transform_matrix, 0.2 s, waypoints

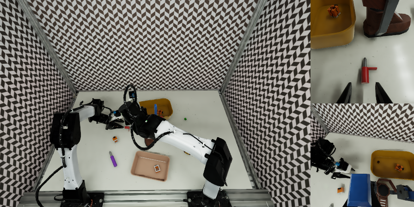R 345 54 282, 82 26 -51, 27 -96 -7, 12. L 410 161 47, 2 -81 -59, -100 -1 -2, 35. Camera -114 -56 892, 63 0 -77, -1 -100 -1
right matrix: 0.509 0.267 0.818 0.345 0.080 -0.961 0.264 0.054 0.857 -0.069 -0.510 0.282; gripper: 0.012
left matrix: -0.013 -1.000 0.024 0.410 -0.588 -0.012 -0.809 0.161 0.809 -0.024 -0.588 0.047; gripper: 0.035

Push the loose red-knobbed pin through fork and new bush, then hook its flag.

right matrix: 0.454 0.152 0.878 0.360 0.058 -0.988 0.142 0.040 0.889 -0.014 -0.457 0.281; gripper: 0.000
left matrix: -0.001 -1.000 0.006 0.408 -0.563 -0.004 -0.827 0.155 0.827 -0.004 -0.563 0.054
